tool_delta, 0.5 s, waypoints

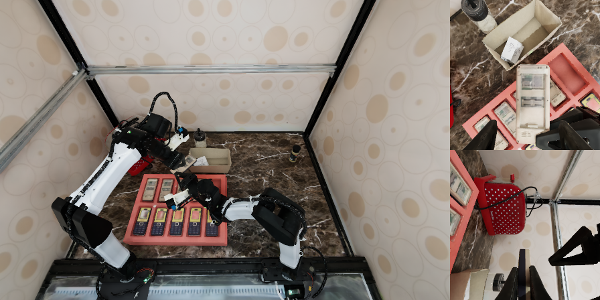R -189 684 435, -76 4 65, -5 -100 0, 14. L -189 628 478, 30 88 36, 77 0 -64, 64. Camera 885, 0 77 64, 100 0 0

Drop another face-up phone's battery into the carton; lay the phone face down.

R506516498495502480486 L499508494501502498499
